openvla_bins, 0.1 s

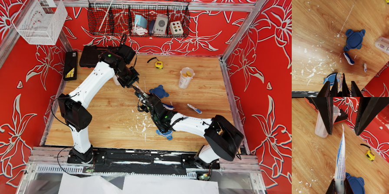R -6 -12 872, -37 -57 74, 73 -67 -14, 14. L -58 -71 839, 36 33 87, 76 -64 -7, 29. Camera 908, 1 -48 -88

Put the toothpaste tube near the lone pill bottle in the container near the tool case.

128 128 128 128 128 128 0 128 128 128 128 128 128 82
